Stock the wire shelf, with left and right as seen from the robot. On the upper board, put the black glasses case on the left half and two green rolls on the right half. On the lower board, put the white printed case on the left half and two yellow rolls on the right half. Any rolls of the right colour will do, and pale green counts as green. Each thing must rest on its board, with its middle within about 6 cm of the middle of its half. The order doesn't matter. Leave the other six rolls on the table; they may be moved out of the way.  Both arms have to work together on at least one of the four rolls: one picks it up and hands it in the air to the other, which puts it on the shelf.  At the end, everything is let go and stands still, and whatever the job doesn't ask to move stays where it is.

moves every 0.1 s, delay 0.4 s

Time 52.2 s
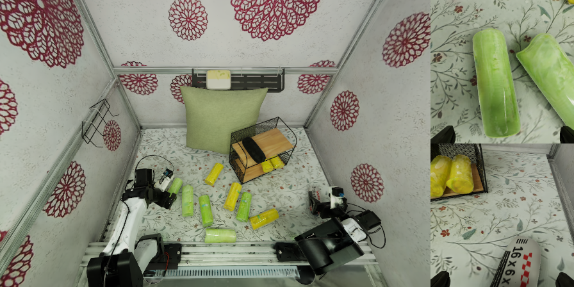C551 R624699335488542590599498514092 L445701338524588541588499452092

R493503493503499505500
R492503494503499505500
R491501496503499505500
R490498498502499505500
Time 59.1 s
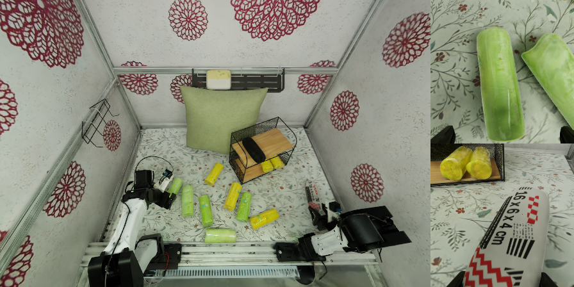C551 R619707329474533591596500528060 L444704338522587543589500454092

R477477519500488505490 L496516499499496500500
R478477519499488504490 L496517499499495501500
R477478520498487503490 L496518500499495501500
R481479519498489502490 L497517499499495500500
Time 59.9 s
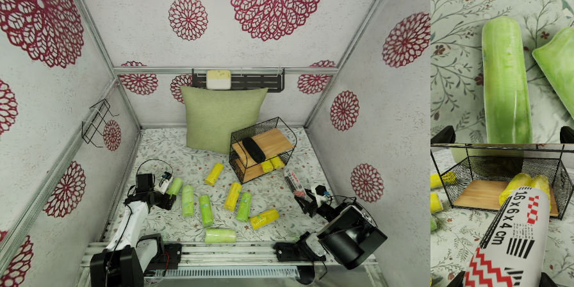C551 R598695339441532574578503562060 L443709338520587545592500460092

R477504525499498498490 L500517500499496500500
R473507527501499497490 L500518500499496500500
R476505530504502496490 L500519499499496500500
R479504534506504496490 L501518498499496500500
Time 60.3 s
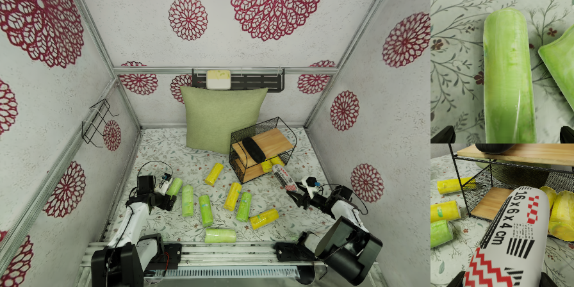C551 R588692344432534565570504571060 L443712339518587546593500462092

R479504537508505496490 L501517498499497500500
R480505540509507497490 L501513498499497501483
R479505541510508498490 L499510498499498501483
R481503543512510498490 L499508498499498501478
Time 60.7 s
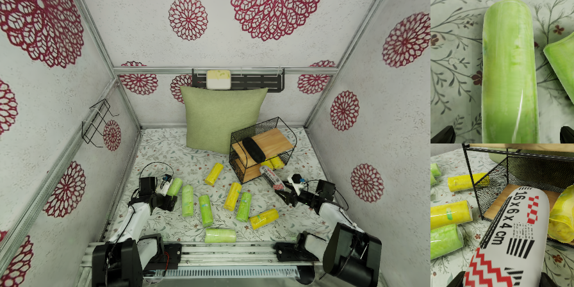C551 R575698347427538557564507577060 L443715339518587546594500465092

R482501545514511499490 L499509497499498500487
R489494541515511499490 L499509496499498500493
R494491540516511500490 L499509495499499500460
R497488539516511500490 L499508496498499500460
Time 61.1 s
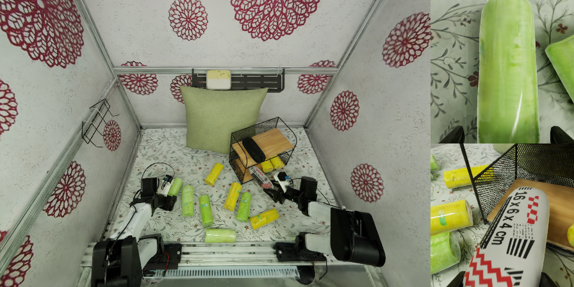C551 R564707353427541554563511577060 L443716339517587547594500466069

R496491536514510500490 L499504498499500500460
R497491533512509500490 L500503498499500500462
R500492529510508500490 L500502497499500500462
R502493525508508500490 L500502497499500500462
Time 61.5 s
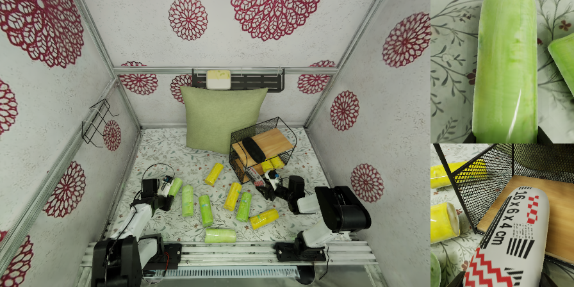C551 R559713359430541558566508574060 L443718339517587547594500466038

R502494523507507500490 L500502497
R502496520506506499490 L500502497
R502498519506506499490 L500502497
R502499518505506499490 L500501497
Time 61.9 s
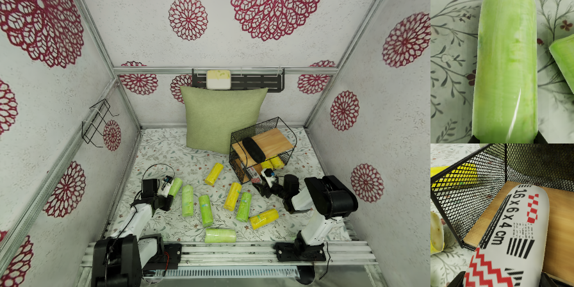C551 R556714364431538562568505573060 L443718339517587547594500466038

R502500516504506499490 L501501497
R504500514503506499490 L501501498
R505500512502506499490 L500501498
R505500510502505499490 L500501498
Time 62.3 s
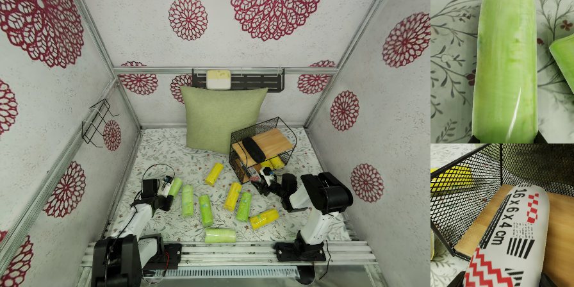C551 R555715367432537563569503572060 L443718339517587547594500466038

R505500510502505499490 L500501498
R505500510502505499490 L500501498
R505500510502505499490 L500501498
R505500508502505500490 L500501498
